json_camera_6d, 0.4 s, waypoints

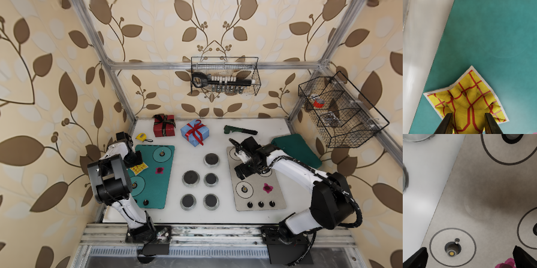R 229 192 849, -7 48 87, 89 -37 28, 93. L -365 168 935, -4 46 89, 94 -29 20, 33. Camera 888, -1 -63 -78
{"right": {"position": [0.229, 0.192, 0.849], "rotation": [-0.455, -0.796, 0.399, 0.888, -0.369, 0.275], "gripper": 0.093}, "left": {"position": [-0.365, 0.168, 0.935], "rotation": [-0.348, -0.838, 0.420, 0.937, -0.290, 0.196], "gripper": 0.033}}

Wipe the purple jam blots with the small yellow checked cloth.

{"right": {"position": [0.229, 0.192, 0.849], "rotation": [-0.455, -0.796, 0.399, 0.887, -0.369, 0.276], "gripper": 0.093}, "left": {"position": [-0.344, 0.182, 0.939], "rotation": [-0.353, -0.813, 0.463, 0.935, -0.283, 0.215], "gripper": 0.000}}
